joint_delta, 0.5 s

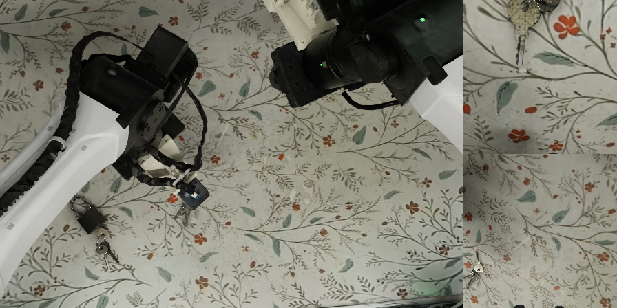R joints 25 104 96 -64 -14 7, 351 -92 175, 17 35 -92, 38 -89 -27, 20. L joints -35 114 85 -64 0 106, 295 97 50, -3 3 -100, -62 78 5, 17. Camera 164 8 760, 16 -4 -99, -9 -100 3

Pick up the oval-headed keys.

R500500500500500500501 L459489507495503526499
